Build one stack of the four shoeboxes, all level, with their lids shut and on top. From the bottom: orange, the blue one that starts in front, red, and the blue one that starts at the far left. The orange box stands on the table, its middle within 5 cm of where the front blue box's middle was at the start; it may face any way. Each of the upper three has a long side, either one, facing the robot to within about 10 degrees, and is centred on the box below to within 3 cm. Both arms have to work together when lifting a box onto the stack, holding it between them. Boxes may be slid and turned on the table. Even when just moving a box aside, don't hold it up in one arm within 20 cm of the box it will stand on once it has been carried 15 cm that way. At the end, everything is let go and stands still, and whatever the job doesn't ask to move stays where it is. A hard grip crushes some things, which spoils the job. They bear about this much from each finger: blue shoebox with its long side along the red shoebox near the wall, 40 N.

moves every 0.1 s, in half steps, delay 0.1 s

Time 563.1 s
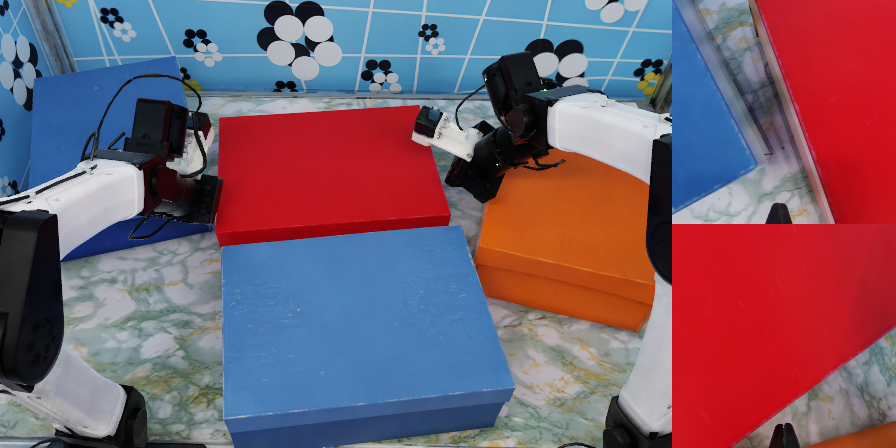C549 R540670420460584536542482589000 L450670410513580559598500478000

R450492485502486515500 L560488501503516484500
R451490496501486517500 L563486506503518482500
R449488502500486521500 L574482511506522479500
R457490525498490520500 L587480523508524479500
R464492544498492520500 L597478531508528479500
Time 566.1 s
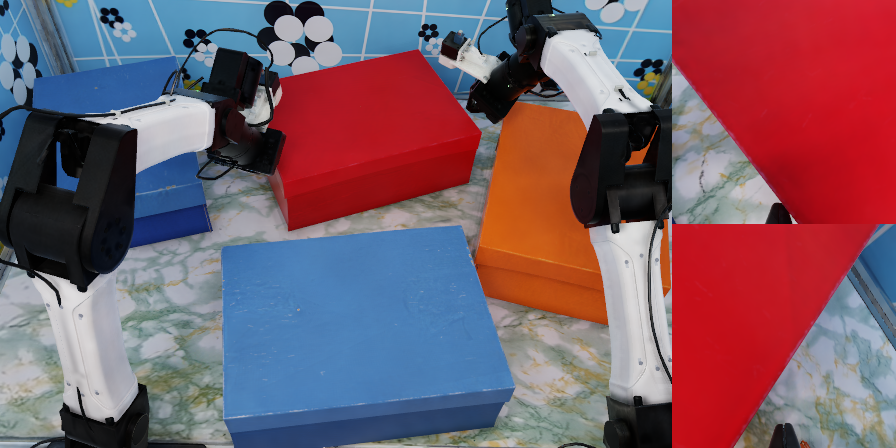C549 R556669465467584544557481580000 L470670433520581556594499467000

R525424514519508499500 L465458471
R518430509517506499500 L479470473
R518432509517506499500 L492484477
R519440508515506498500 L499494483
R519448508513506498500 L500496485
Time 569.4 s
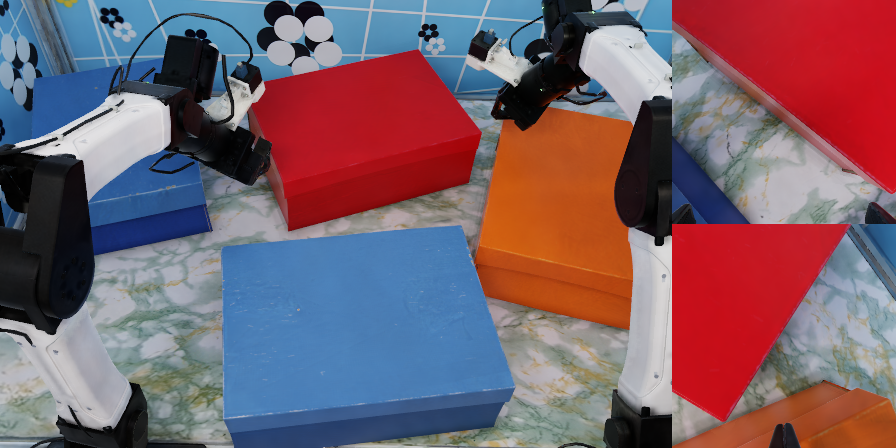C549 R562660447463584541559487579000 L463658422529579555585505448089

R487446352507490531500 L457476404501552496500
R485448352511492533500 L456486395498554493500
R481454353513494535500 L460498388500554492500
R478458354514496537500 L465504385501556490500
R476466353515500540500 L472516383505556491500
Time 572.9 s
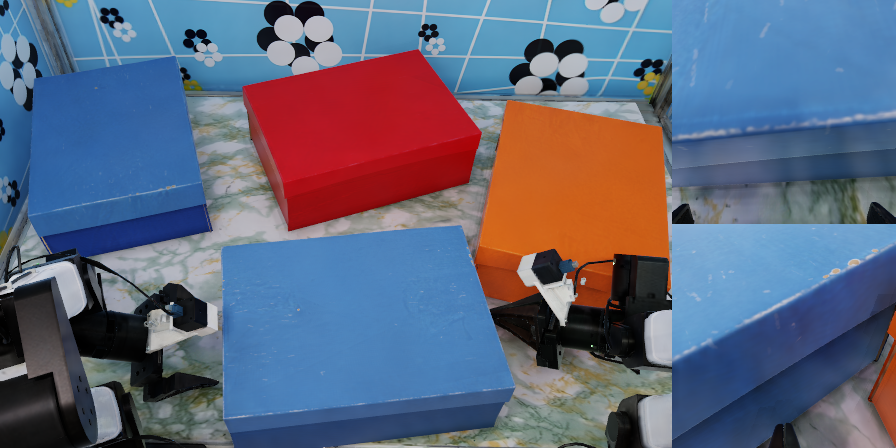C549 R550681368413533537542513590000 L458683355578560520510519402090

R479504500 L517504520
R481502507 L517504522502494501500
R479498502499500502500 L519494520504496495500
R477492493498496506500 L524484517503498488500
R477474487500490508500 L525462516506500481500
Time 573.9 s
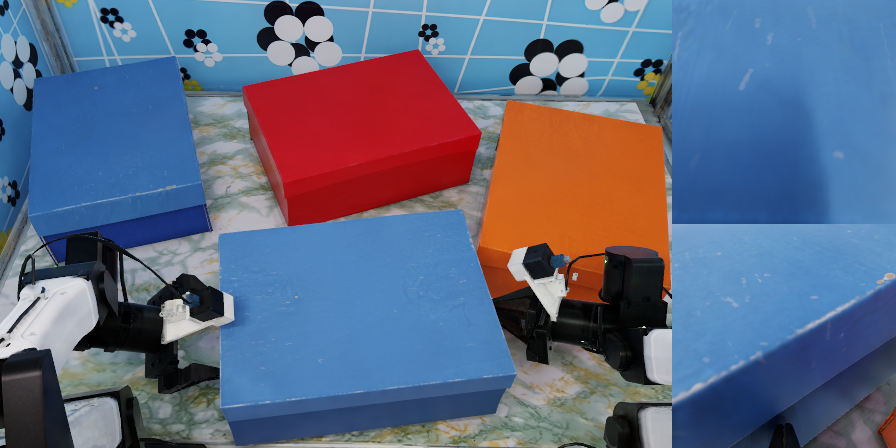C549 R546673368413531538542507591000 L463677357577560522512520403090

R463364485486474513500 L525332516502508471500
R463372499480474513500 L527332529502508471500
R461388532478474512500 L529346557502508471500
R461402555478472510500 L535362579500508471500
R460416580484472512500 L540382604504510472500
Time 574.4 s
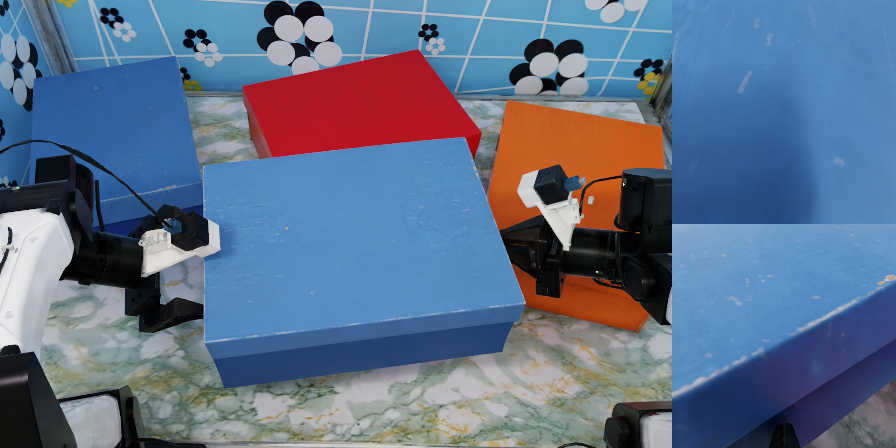C549 R544649377412530536540506591000 L461653366577560524513521403090

R458422594492470514500 L544396619508510473500
R450430598500468515500 L545412630513510477500
R442434604504466516500 L545422638517512478500
R434440606506468514500 L546436641519512478500
R428444604506468514500 L548444643518514480500
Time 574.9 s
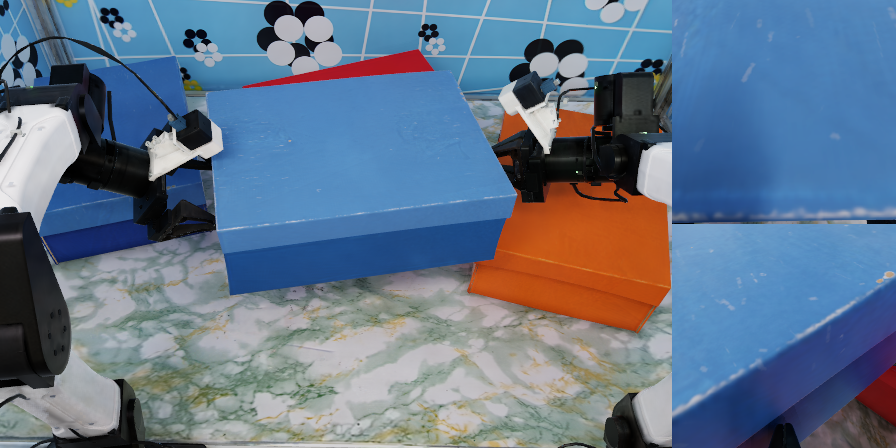C549 R543643407412535533540514591000 L461643392578559523518514403090

R418448603507472510500 L549448644520514481500
R409452603508476507500 L553450647522516481500
R401462602508480502500 L558454644522516483500
R393470602504482499500 L564456644522516483500
R387480594502482501500 L571462635520516483500
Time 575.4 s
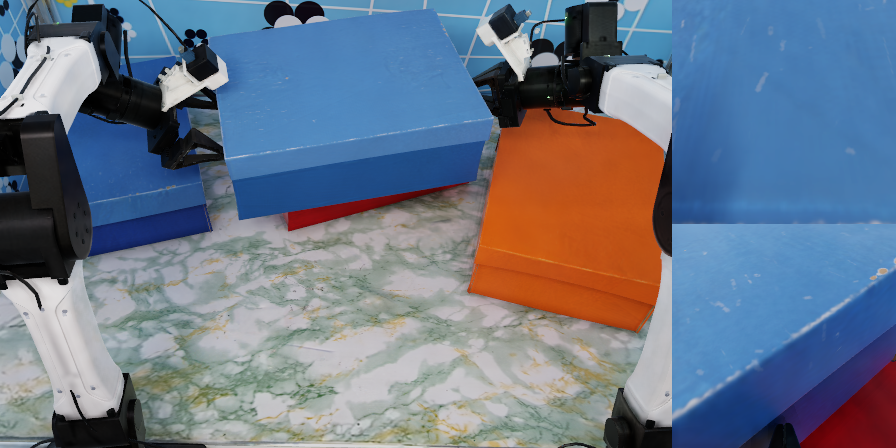C549 R541639439414536536541508591000 L459643422577558525521515403090

R381490584498482499500 L575464626520518483500
R379498556493478502500 L581468601517520484500
R378500533493476504500 L583470579515520484500
R379510502490474505500 L588476549513522483500
R378516483490472507500 L590482535515522484500
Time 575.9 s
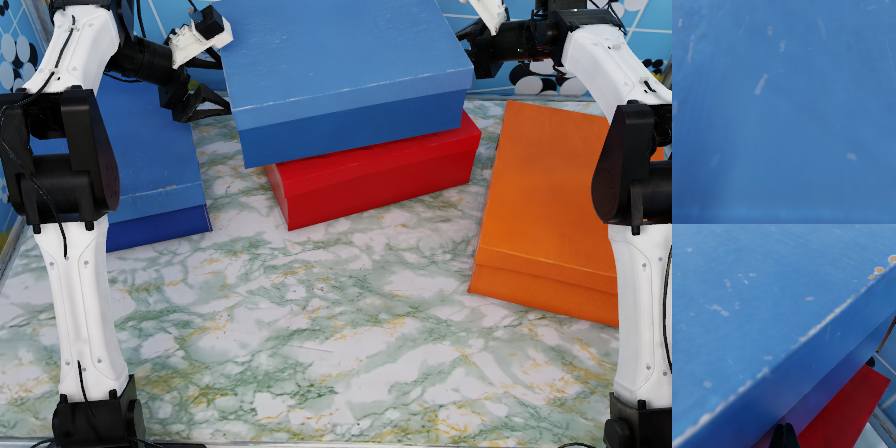C549 R539640466419539544548500588000 L457645447576558529523517404090

R379528464489470509500 L591496518515522484500
R379538456491470510500 L590508512517524484500
R385536452493472510500 L587510509519522487500
R391532453495474511500 L581510509520522489500
R398514457497474510500 L574506511519520491500
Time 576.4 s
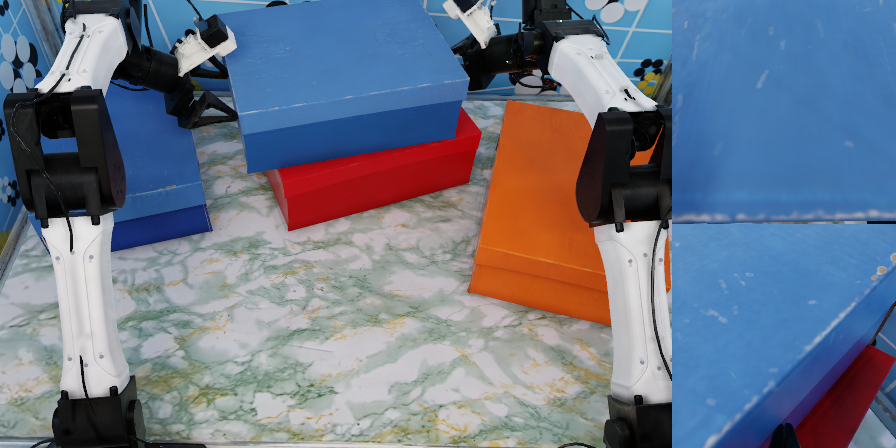C549 R539652470422544544550504586000 L457652449577558527524513404090

R406512458495476509500 L569504512519518493500
R428514468494484505500 L553508511516514496500
R449518481494492500500 L538512513513508500500
R477518493495500496500 L519516514509504505500
R506518508496510493500 L499518516505498510500
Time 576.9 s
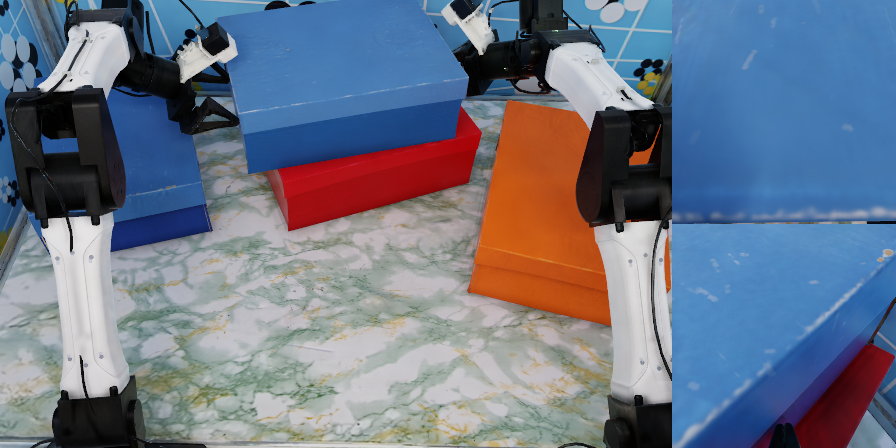C549 R539654471422543545551502586000 L457655450577558528524515404090

R527508514496510493500 L480502511505498510500
R547496518496510493500 L458494507505498510500
R563486519499510496500 L439482503507498510500
R577490514499512498500 L427476501510496509500
R562506508496510499500 L438490505508496509500
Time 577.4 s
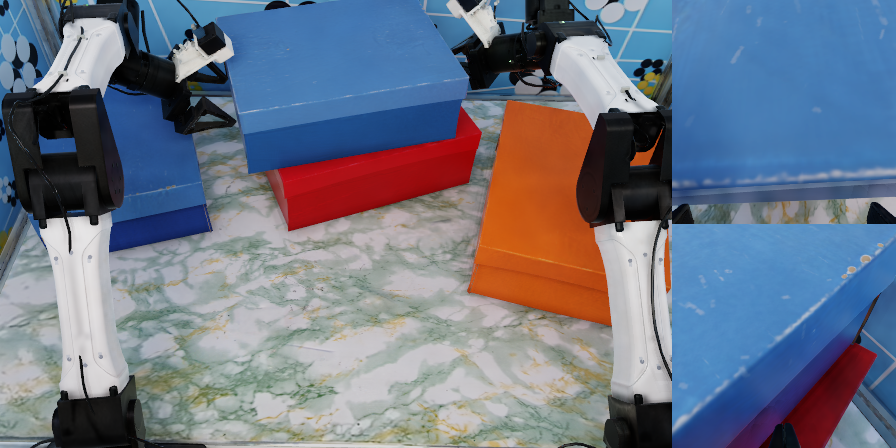C549 R543651473424545547553501585000 L455653449576559528523515404090

R537506502496506499500 L461502505504498507500
R509500498 L485502510507500506500
R497496497 L494502515508502507500
R497494497 L494504515507500506500
R497494497 L493504517507500506500
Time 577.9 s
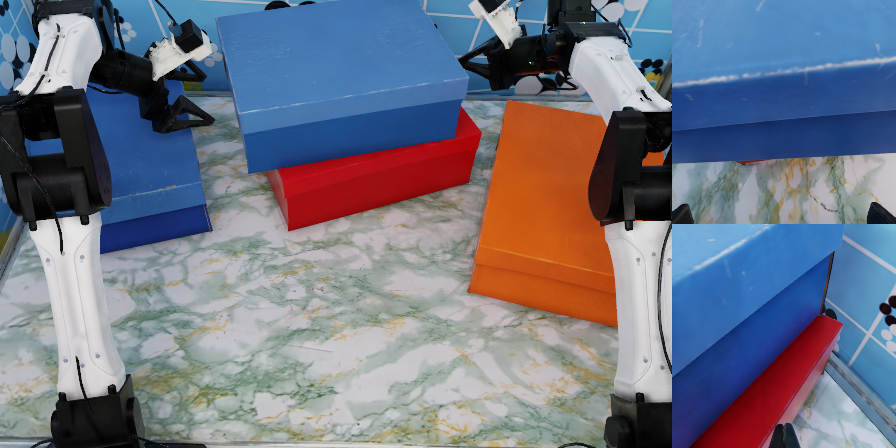C549 R550653474426546550557503582000 L448652447575560529524516404090

R497494497 L494506515507500504500
R496494499 L494506513505500504500
R496494499 L495506509
R498494499 L496506507
R500492500 L496502505
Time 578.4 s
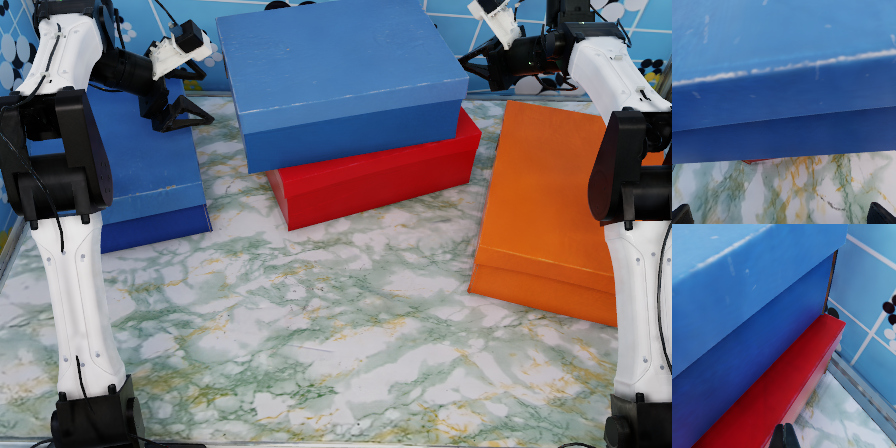C549 R550653474426546549557503582000 L448652449574560530524518404090

R502492501 L499498504
R502494501
R502492501
R502492501
R502492501
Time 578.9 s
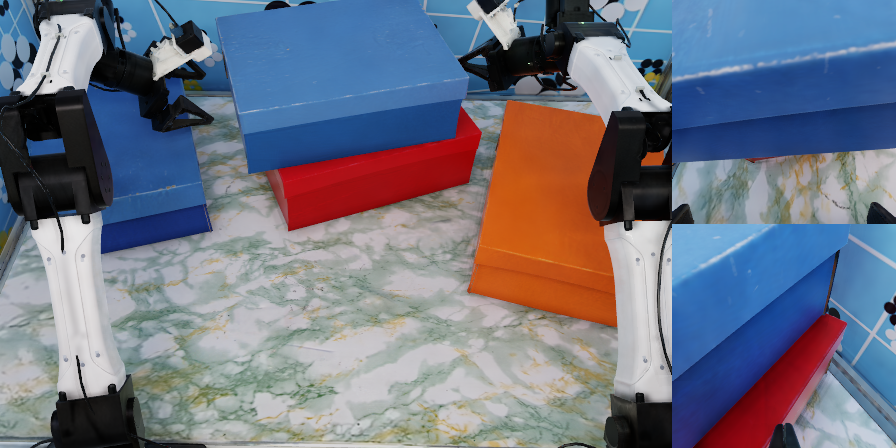C549 R549653473426546549556503582000 L447652449574560530524519405090

R520492489499502498500 L496478478499500504460
R536494477495504496500 L492456458500500506460
R568494453491508495500 L496418422505502512460
R597492439488512492500 L505376391510506515460
R628492427488518490500 L530348376520514518460
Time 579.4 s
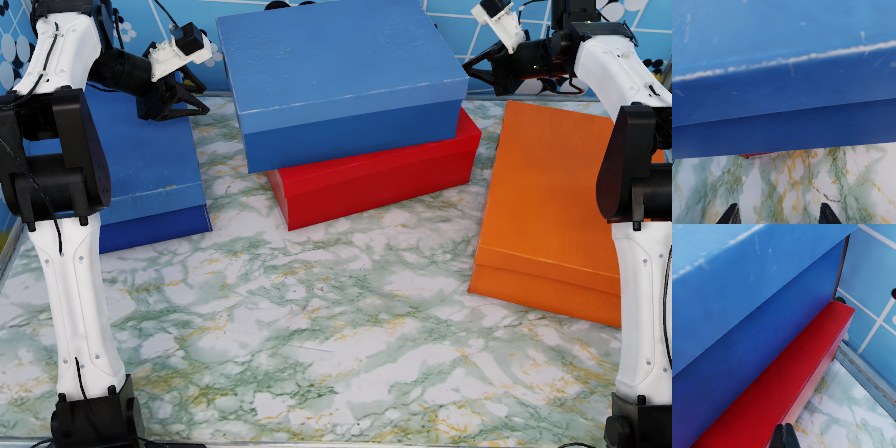C549 R553653468427550547557506582000 L447649445572563529522519404031

R640492422490520491500 L552346372523520519479
R641502410489524488500 L594392380521526521500
R640508406489526488500 L630436390517534522500
R636514405491526487500 L652484415514536523500
R633514408493528488500 L655510439516534523500
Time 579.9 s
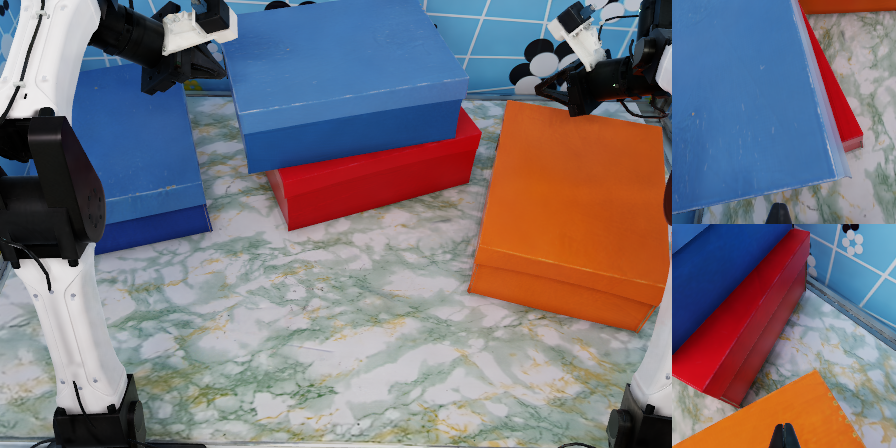C549 R580650450437556554569508572000 L464624424569566529503538408000

R623518413495528490500 L648534464519528527500
R615520419495526490500 L645542480524524526500
R608522423497526491500 L640548493530520526500
R605522427497528491500 L639556503534516525500
R601524426497528489500 L637572515535514523500
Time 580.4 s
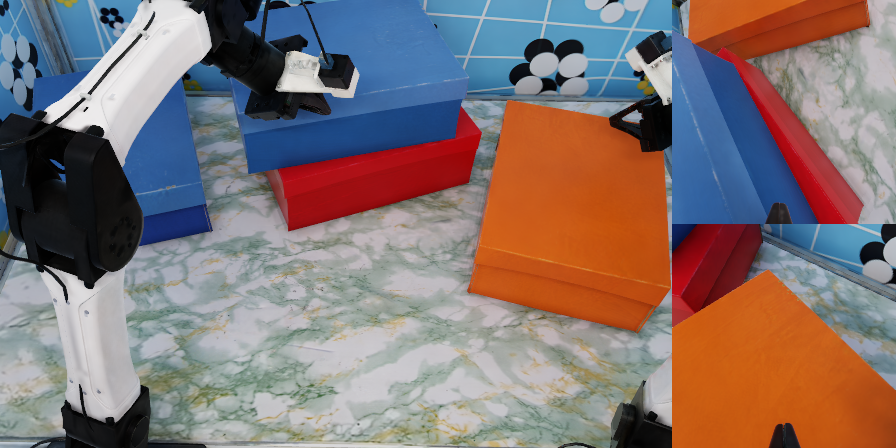C549 R603651432451561563582506557000 L498632414564574519471546416000

R600522429500530487500 L639586524537510521500
R592530435500528485500 L635592536539508518500
R587536438500528485500 L633588543540506512500
R569546449499522489500 L623580555539506501500
R556552458498518491500 L613572562537506494500
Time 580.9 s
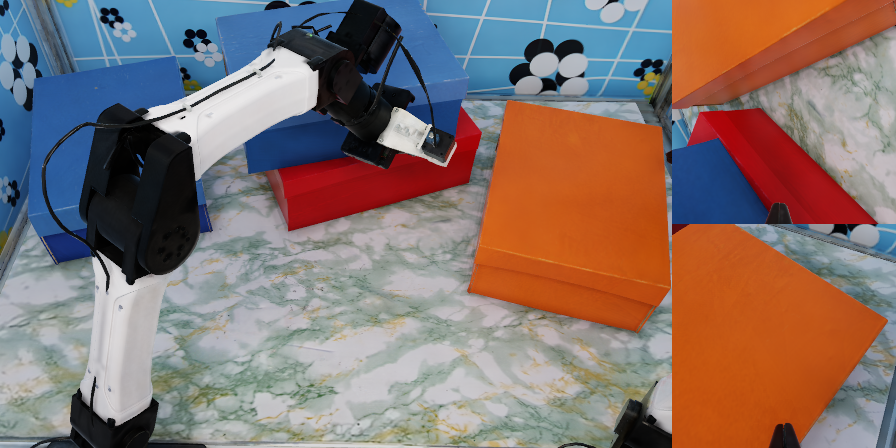C549 R620654417467563570591502541000 L527651414557578525453556431000

R540550472497512495500 L593554565533504487500
R529548479499508498500 L580538561530504484500
R522532490 L555504545523504484500
R516522494 L537480532519502487500
R513512500 L522466519514500487500
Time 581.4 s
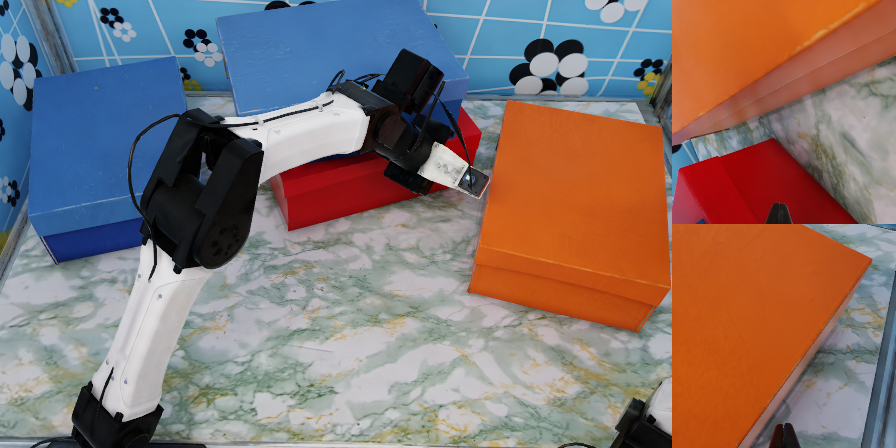C549 R624662411472564571593501536000 L541667422560574531452564440000

R511512499 L517466513511500491500
R509514497 L512474508508500494500
R509514497 L511478505508500494500
R509512497 L509482505506500495500
R507510498 L506488502
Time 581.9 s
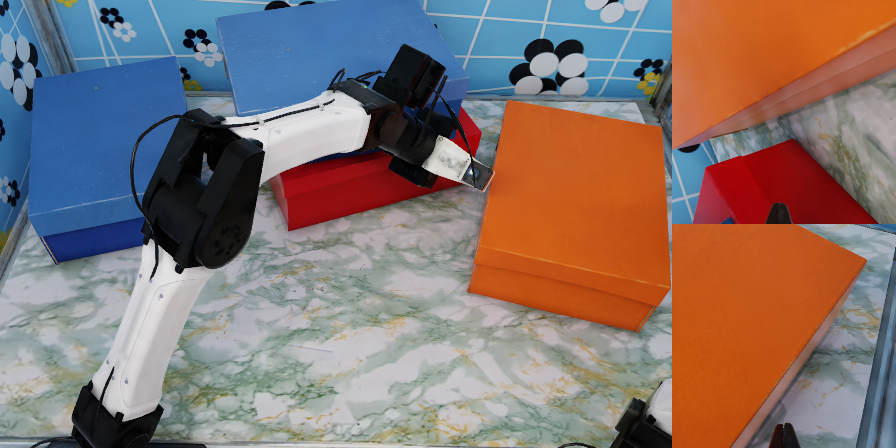C549 R625662411473564572593500536000 L543664424562570534454568443000

R504510499 L502490501
R502510501 L500492500
R500510500 L500492500
R500510500 L500494500
R501508498 L500494500
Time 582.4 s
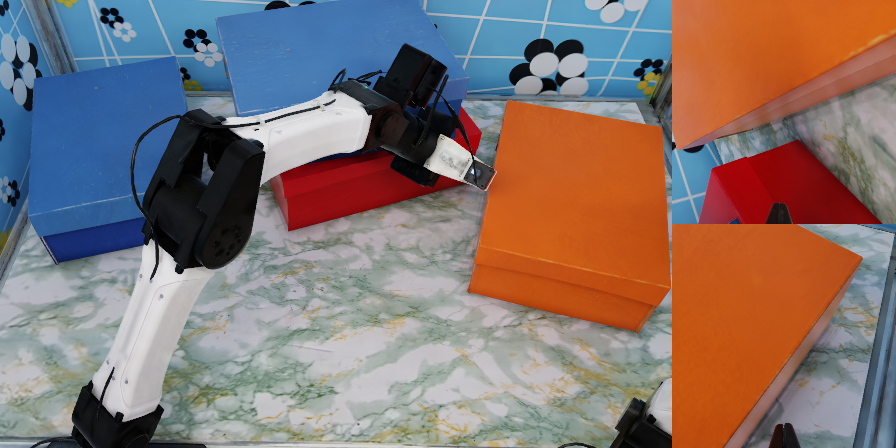C549 R626662411473564572594500535000 L544663424563570535454569444000

R500504500 L500494500
L500494500
L500494500
L500496500
hold
hold
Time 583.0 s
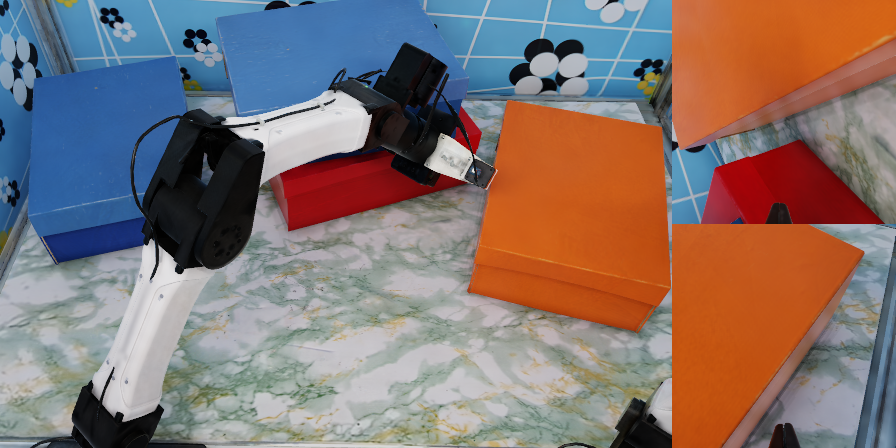C549 R626663411473565572594500535000 L544663424563569535454569444000

hold
R499512496499498502500 L516514511503504497500
R497526491496498505500 L533528522506508493500
R493536490497496510500 L548546535511510491500
R488540490498494514500 L558574538509514492500
R482530497502492515500 L554588528506514495500
R474520503506490514500 L554580522506516495500
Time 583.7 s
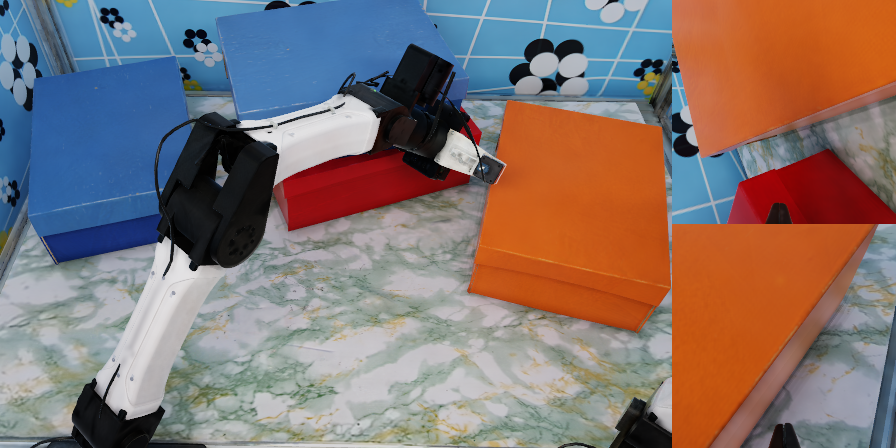C549 R625670409470566569593506535000 L550665430567564538457575450000

R462504508507490512500 L553548503504514493500
R453494511507490510500 L557522490502514492500
R449488510507490512500 L554510472500516492500
R446484507508488517500 L552510463498518491500
R449478504507488519500 L543522459496520493500
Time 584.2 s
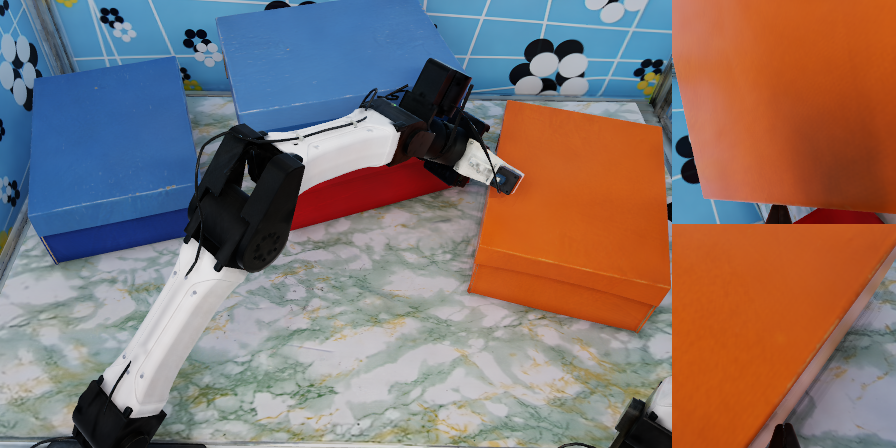C549 R621673410465565567592510538000 L559668431572559536457579456000

R443476502508486521500 L550520450495522490500
R433474501507484525500 L560516438495528488500
R423472498508480529500 L571510429494532484500
R414472487507480525500 L573510423491534487500
R407470477508480521500 L572510417489534488500
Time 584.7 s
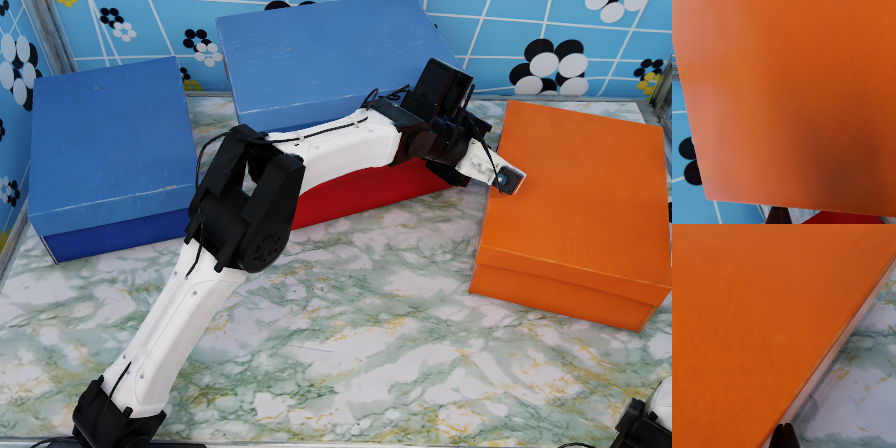C549 R621674410465565568592510538000 L559667431572559536457579457000

R394468456507482512500 L567514413483536493500
R383466438507482506500 L561524407476536497500
R370462431506480500500 L551534398470536504500
R365460433510476495500 L539550388464536508500
R362456437515472492500 L529566379459536513500
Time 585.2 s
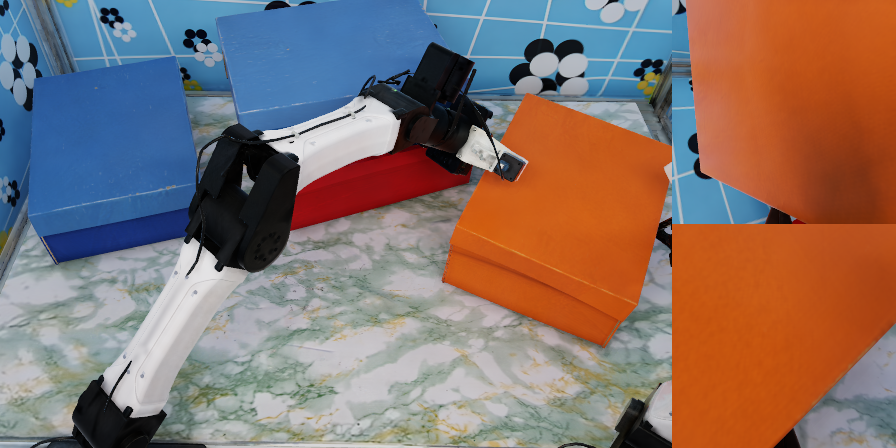C549 R613674398473569567593502536000 L558662432571560537457579456000

R365452442519470491500 L523574371454536514500
R369450449522464490500 L522566369454536514500
R371446456526462491500 L522556369455536512500
R371444462528456491500 L522546369453534509500
R373442465530454490500 L522536369454534507500
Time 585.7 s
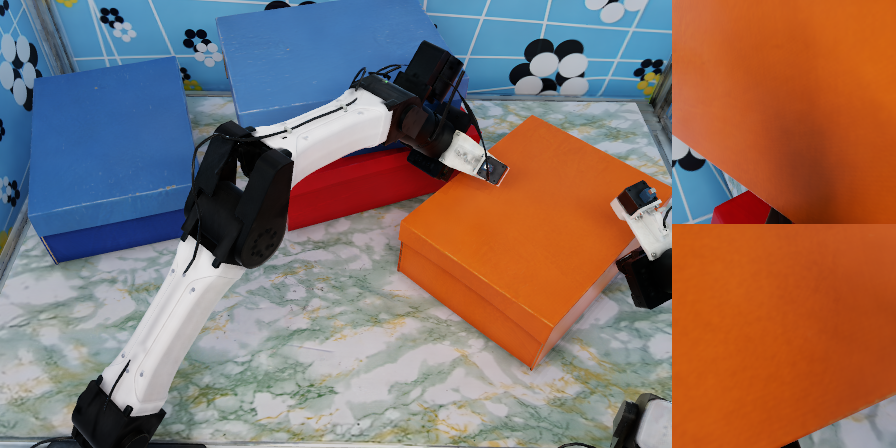C549 R595673382479574563588487545000 L550668431563571531450568446000

R374440467534448491500 L510542361452532509500
R377438472536446492500 L498548351449530512500
R380436477539444495500 L484554343446528513500
R384434483539444495500 L470560339443526517500
R389432486543444496500 L460566338441524518500
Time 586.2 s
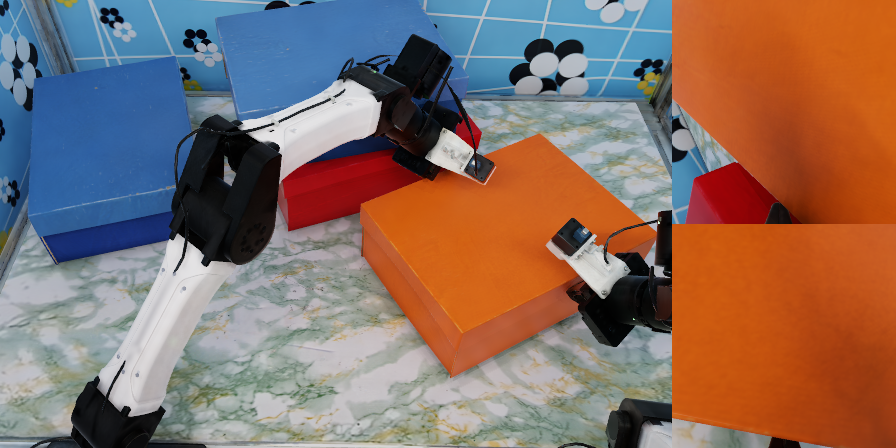C549 R574671369469575559569475568000 L544667428559575528448563442000

R393428494547446497500 L452574338440522520500
R399432497546450499500 L441580339437520521500
R404442495542454500500 L425590353440514526500
R407452489535460500500 L405592382447504530500
R411464482530462498500 L391594397450498535500
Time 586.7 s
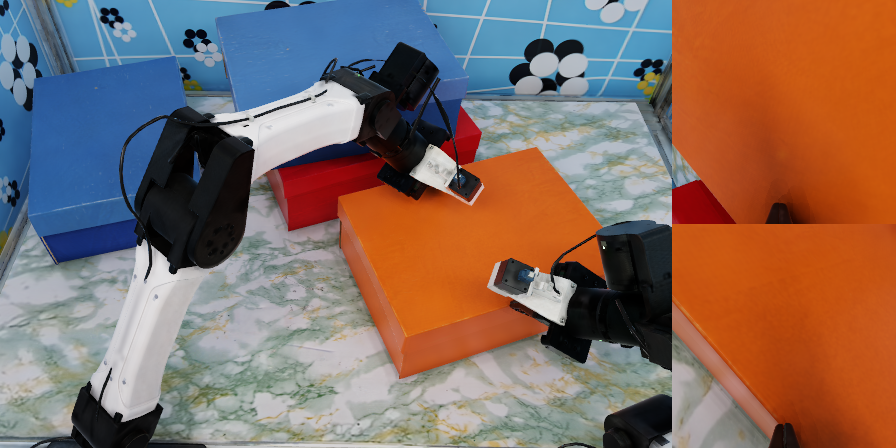C549 R552665361449567553534459585000 L538665412561578514443555438000

R413476477523466499500 L380594404451496538500
R415484477520470497500 L375594407451492538500
R413488478517474499500 L368596409451490540500
R411486478516476501500 L364596408452488542500
R408482479518478503500 L363596407452488542500
